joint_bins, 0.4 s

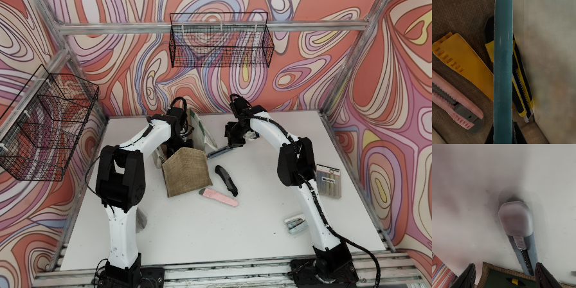R joints 23 149 137 -57 -14 107, 523 -41 51, 23 36 -90, -95 -10 -28, 58. L joints -17 120 99 -59 12 -18, 412 136 82, 9 -24 -97, -1 -97 24, 14. Camera -110 46 827, 62 -3 -78, -5 -100 0

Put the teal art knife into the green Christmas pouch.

128 129 126 131 128 128 162 129 130 122 135 133 123 0
